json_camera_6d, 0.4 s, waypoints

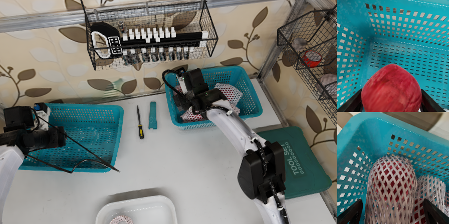R 79 -66 877, -13 -15 98, 90 -43 5, 84. L -407 89 766, -6 5 100, 99 -11 7, 74. Camera 791, 0 -53 -85
{"right": {"position": [0.079, -0.066, 0.877], "rotation": [-0.418, -0.889, -0.188, 0.899, -0.434, 0.052], "gripper": 0.084}, "left": {"position": [-0.407, 0.089, 0.766], "rotation": [-0.116, -0.992, 0.044, 0.991, -0.113, 0.068], "gripper": 0.074}}

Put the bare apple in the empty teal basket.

{"right": {"position": [0.078, -0.062, 0.889], "rotation": [-0.422, -0.889, -0.178, 0.896, -0.439, 0.066], "gripper": 0.084}, "left": {"position": [-0.403, 0.103, 0.807], "rotation": [-0.111, -0.993, 0.046, 0.992, -0.108, 0.065], "gripper": 0.067}}
